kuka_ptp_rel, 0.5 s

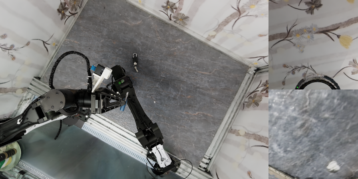R joints 56 142 124 -73 0 -88, 261 92 24, -1 -3 -100, 58 81 -3, 1. L joints -35 52 58 -3 29 -79, 206 55 432, 43 -90 4, -24 -7 97, 37. Camera 234 31 920, 5 2 -100, 48 -87 1

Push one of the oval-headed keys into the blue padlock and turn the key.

R: PTP_REL {A1 0.42, A2 12.75, A3 23.89, A4 -17.47, A5 1.42, A6 2.42}
R: GRIP(0.0)
L: GRIP(24.8)
